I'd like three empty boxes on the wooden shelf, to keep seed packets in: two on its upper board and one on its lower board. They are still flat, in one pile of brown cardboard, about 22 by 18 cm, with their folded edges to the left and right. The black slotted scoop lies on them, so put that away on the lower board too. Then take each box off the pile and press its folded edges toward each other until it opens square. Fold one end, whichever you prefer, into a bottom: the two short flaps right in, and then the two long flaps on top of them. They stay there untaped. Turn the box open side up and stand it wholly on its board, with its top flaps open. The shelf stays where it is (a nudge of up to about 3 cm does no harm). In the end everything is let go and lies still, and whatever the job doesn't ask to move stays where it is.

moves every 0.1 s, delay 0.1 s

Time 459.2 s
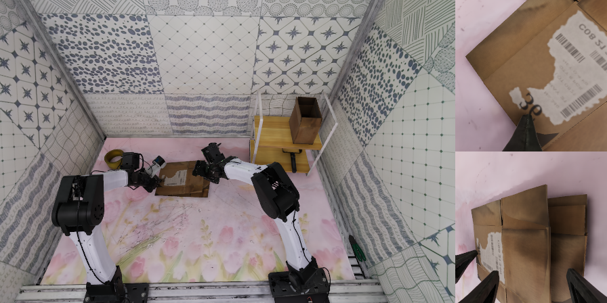C550 R476709396451579537584554498071 L430718392538580546576502434000

R489500497 L499507497
R487499497499499504500 L499507497
R485496498498498507500 L499507497
R485492497497497513500 L499507497
R483488498496495518500 L499507498
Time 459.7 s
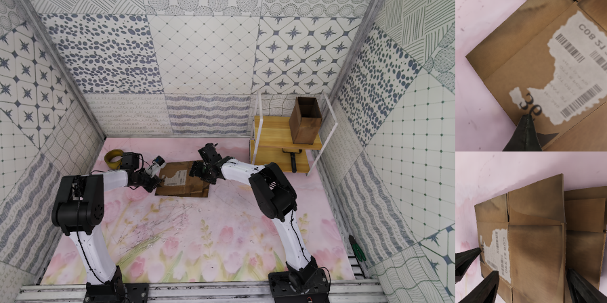C550 R472709394448578535583556498071 L430718392539580546576501434000

R484485498496494521500 L498507499
R483485495495492524500 L498507499
R484483494496491525500 L498507498
R484481493496490526500 L498507498
R485480492497489527495 L497507498
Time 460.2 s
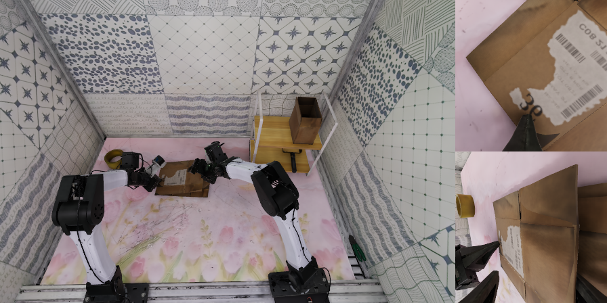C550 R470707395432568527570571497071 L430718393539579546575501434000

R486480492498488527495 L497507498
R488483491499487528492 L497507498497500501500
R489486491499487528492 L497507497497500502500
R491489492500488527492 L498507496497500502500
R492491493500490526492 L498507495497500502500
